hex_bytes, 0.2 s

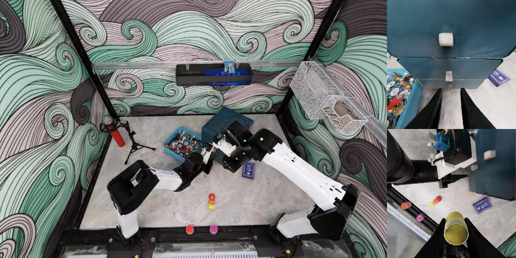R 134 639 364, -22 94 25, 73 -1 69, 33. L 80 758 475, 59 35 73, 78 0 -63, 32. Camera 871, -1 76 65, 100 1 0

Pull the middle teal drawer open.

800800800800800800FFF83B8068AE800800800A6F
